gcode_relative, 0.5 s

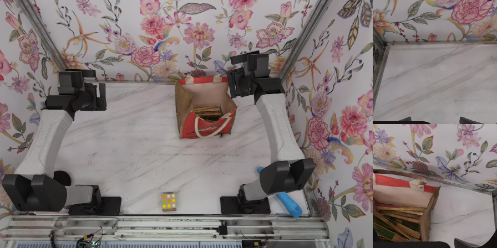R 374 -269 285, 76 10 -64, 22 -97 12, 59. L 337 301 234, 74 1 -67, -1 -100 -2, 74. Camera -198 -43 932, 54 -2 -84, -1 -100 2

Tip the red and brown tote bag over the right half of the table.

T1 G91 G1 X17.2 Y14.3 Z-56.2 A-1.0 B0.7 C3.2 S58.7
